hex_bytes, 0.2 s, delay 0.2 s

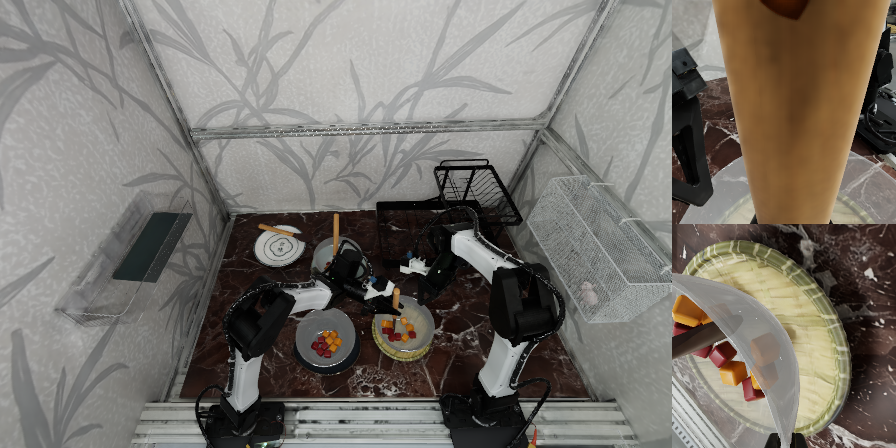R 222 807 406, -37 88 -30, 66 47 59, 6. L 137 760 358, 90 16 -40, -41 4 -91, 17. Camera 904, -3 75 66, 100 4 0

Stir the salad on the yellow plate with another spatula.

8007E47F782D8037F5FBB83C7F191A77D7ED748FFF
